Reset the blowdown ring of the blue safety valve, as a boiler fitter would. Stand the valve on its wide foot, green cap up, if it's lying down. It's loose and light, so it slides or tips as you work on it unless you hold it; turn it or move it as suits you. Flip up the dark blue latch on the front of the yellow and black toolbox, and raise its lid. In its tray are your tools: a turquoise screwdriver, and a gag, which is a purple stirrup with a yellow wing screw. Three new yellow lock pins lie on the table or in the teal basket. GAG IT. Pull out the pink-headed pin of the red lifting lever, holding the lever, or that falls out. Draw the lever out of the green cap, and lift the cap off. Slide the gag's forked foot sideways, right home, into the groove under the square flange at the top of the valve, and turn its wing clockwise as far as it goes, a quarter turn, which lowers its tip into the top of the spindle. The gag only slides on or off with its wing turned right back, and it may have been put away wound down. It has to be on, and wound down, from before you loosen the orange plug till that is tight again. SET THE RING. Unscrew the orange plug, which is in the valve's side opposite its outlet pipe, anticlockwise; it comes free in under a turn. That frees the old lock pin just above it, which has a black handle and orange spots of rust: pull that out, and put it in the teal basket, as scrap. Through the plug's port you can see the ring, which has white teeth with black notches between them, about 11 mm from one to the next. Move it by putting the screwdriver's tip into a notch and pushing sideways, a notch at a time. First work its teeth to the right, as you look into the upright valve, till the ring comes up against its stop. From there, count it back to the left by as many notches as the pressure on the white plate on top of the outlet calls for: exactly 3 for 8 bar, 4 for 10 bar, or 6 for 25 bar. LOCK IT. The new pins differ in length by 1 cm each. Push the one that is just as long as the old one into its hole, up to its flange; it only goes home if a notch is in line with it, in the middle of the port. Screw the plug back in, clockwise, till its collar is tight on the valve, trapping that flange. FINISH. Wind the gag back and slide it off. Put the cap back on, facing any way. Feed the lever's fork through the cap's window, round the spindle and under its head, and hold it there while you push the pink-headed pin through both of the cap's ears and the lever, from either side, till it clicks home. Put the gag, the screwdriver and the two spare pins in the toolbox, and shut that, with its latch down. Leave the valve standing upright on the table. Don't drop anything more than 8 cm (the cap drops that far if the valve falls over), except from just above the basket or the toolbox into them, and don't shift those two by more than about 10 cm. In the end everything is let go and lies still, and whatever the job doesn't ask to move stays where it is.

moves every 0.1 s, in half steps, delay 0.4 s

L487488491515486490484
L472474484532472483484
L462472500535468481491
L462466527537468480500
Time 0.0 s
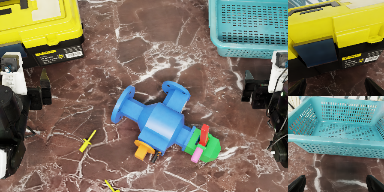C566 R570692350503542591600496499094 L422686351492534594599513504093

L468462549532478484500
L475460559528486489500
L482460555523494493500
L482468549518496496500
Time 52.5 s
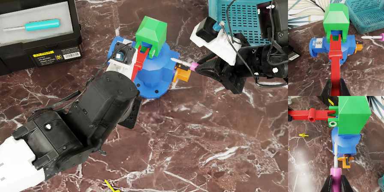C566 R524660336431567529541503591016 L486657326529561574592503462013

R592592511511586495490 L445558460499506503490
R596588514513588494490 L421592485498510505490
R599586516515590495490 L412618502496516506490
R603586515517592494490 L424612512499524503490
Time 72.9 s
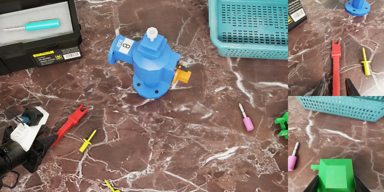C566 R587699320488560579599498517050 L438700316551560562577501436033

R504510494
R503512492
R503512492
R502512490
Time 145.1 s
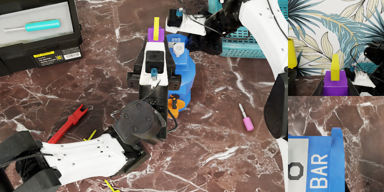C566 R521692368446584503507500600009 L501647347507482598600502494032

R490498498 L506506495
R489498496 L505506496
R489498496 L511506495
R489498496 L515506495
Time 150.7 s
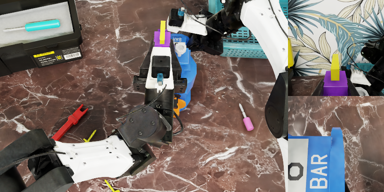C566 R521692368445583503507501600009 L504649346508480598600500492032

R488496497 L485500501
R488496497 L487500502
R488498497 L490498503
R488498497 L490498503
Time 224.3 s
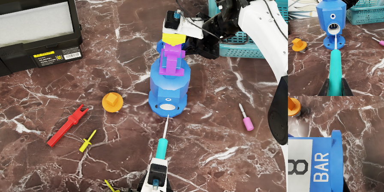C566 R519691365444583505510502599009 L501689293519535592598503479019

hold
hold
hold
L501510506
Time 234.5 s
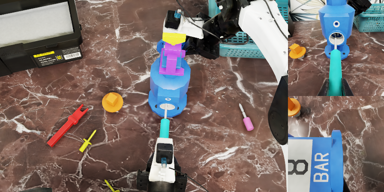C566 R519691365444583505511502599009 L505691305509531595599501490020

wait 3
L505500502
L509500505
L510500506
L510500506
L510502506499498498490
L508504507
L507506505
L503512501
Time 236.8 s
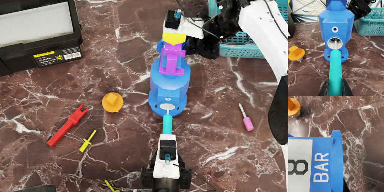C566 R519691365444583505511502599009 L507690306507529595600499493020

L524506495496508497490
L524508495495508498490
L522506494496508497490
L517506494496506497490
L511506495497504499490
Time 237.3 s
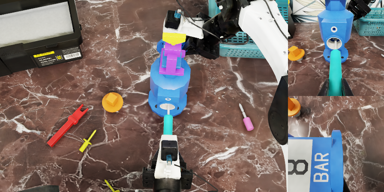C566 R519691365444583505511502599009 L507690306506529595600499493019

L509504496
L506504495
L505504496
L505504496
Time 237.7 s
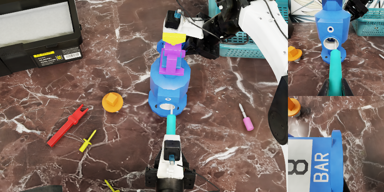C566 R519691365444583505511502599009 L509690307508529595600499493019

L505504496
L503504496
L503504496
L503504496
L503504496
L503504496
L503504496
L503504496
L503504496
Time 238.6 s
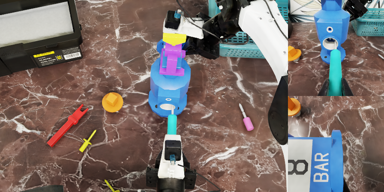C566 R519691365444583505511502599009 L509690307508529595600498492019

L502502499
hold
hold
L495500489498504501490
L488500479498508501490
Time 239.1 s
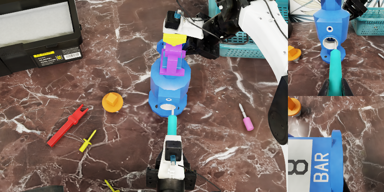C566 R519691365444583504510501599009 L509690306508529595600499492019

L479500475497508504490
L472500474497508504490
L471496485
L469496495
L473496509501496502490
L476496518502492504490
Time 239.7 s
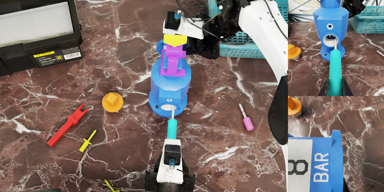C566 R519691365444582504509501600009 L509691304511530595599499489019

L477496522504490503490
L477496527504490503490
L479496526504490503490
L479494521504490503490
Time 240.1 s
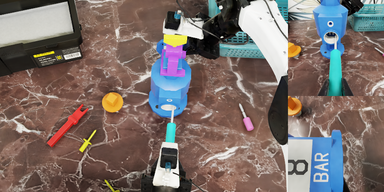C566 R519691365444582504509501600009 L508691302513532594599499486019

L478494519505490502490
L477494518506490504490
L479494517505490502490
L479494517505490502490
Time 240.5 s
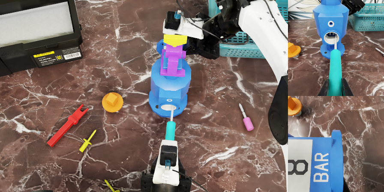C566 R519691365444582504509501600009 L508691303513533594599498487019

L481494516505490502490
L482494513505492502490
L485496510504494503490
L486496507504494503490
L487496504504494503490
L488496503504496503490
L487496502504496505490
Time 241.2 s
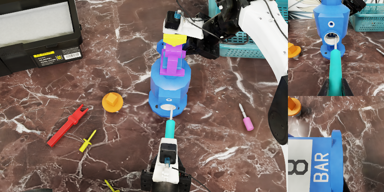C566 R519691365444583504510501600009 L507691304512533594599498488020

L490496503504496503490
L490496503
L492496502
L494496501
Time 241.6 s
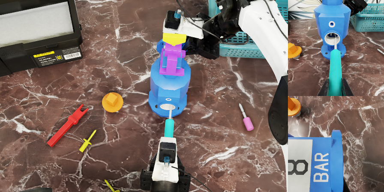C566 R519691365444583504511502599009 L507691304512533594599498488020

L494496501
L496498500
L496498500
L500498500
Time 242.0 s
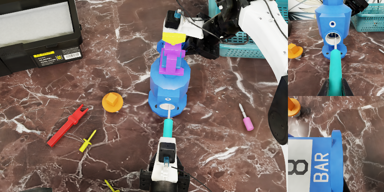C566 R519691365444583504511502599009 L506691305511532594599500489020

hold
hold
hold
hold
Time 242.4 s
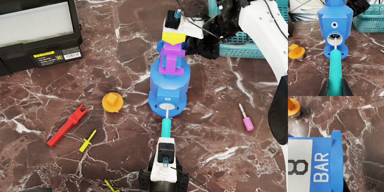C566 R519691365444583505512503599009 L505691305509531595600501490020

L505498502
L508498503
L509498505
L510498506
L510498506499500498490
L511498508
L512498506
L512498506
L515498504
L519498502
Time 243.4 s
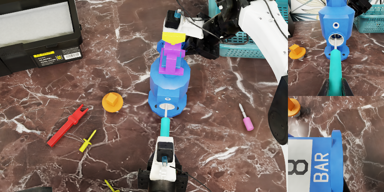C566 R519691365444583505512503599009 L505691305509531595600500491020

L521502498
L520508495500504500490
L521512492
L523510493
L524508495
L527506496
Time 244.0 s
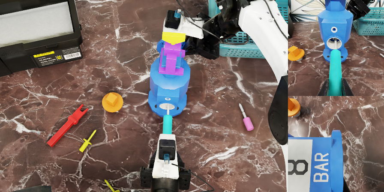C566 R519691365444583505512503599009 L506689306508530595600499492020

L527506496496506497490
L526506494496506497490
L526504494496506495490
L526504494496506495490
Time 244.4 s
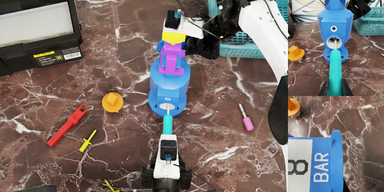C566 R519691365444583505512503599009 L507690306507530595600500493019

L526504494496506495490
L526506494496506495490
L524504495496506495490
L524504495495508494490
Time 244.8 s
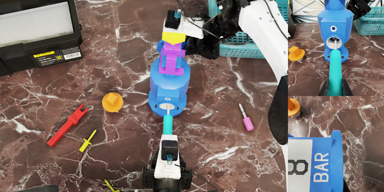C566 R519691365444583505512503599009 L507690306506529595600501493019

L524504495495508494490
L524504495495508494490
L512502492496508495490
L501502488496508495490
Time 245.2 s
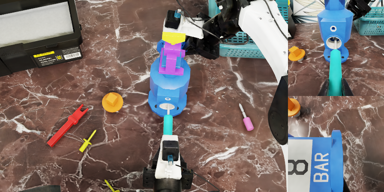C566 R519691365444583505512503599009 L507690306506529596600501494019

L506502488496508495490
L510502488496508495490
L513502489496508497490
L517502489496508497490
L521502492496508497490
L525502492496508495490
L525502492496508495490
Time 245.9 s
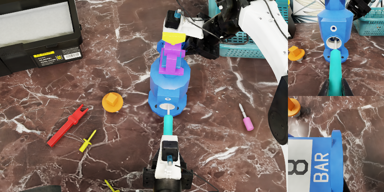C566 R519691365444583505512502599009 L507690306506529596600500494019

L525502492496508495490
L525500492496508495490
L523500493496508495490
L523500493496508495490
L523500493496508495490
L522500491496508495490
L522500491496508495490
L510500488494508496490
L496500487495508498490
L500500487495508498490
L503500488495510498490
L507500488495508498490
L510498488496508497490
L514498489496508497490
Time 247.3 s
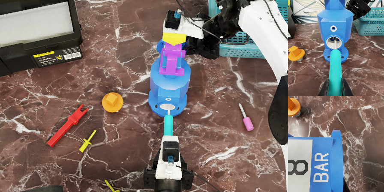C566 R519691365444583504511502599009 L507690306506528596600501494019

L517498489496508497490
L517498489496508495490
L517498489496508495490
L517498489496508495490
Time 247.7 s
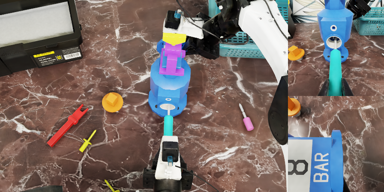C566 R519691365444583504511502599009 L507690306506529596600501493019

L517498489496508497490
L517498489496508495490
L517498489496508497490
L515498490496508497490
L515498490496508497490
L514498493496506495490
L511498499496504495490
L505498506496502495490
L498498505
L494498505
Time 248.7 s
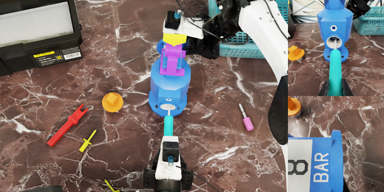C566 R519691365444583504510502599009 L507690306506529596600501493019

L489498505496500497490
L485498505
L485498505
L485500505
L485500505
L486500507
L486500507
L485500505
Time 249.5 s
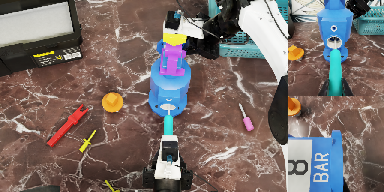C566 R519691365444583504510502599009 L507690306507530595600500492019

L487500506
L487502506
L489502505
L490502503
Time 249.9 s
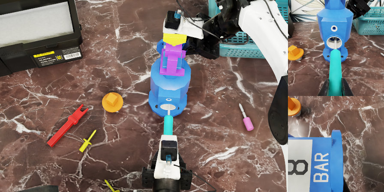C566 R519691365444583504510502599009 L507690306508530595600499492019

L492502502
L492502502
L492502502
L492502502
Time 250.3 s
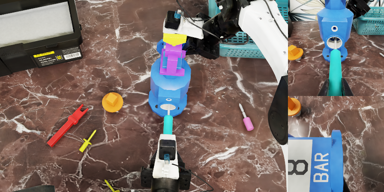C566 R519691365444583504510502599009 L507690306509531595600498491019

L494502501
L494500501
L496500500
L496500500
L496500500
L496500500
